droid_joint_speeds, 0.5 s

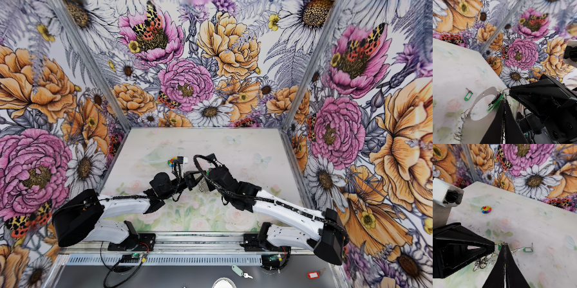R joints 59 62 49 -20 27 15, 239 -55 236, 79 40 -47, 47 -88 3, 2. L joints -48 79 25 55 14 -45, 237 -20 217, 48 -88 1, -63 -34 70, 2. Camera -149 -83 875, 65 1 -76, 0 -100 0

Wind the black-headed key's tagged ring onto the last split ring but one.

[-0.08, 0.22, 0.41, -0.53, -0.17, 0.07, 1.00, 0.00, 0.01, 0.01, 0.00, 0.02, 0.00, 1.00]
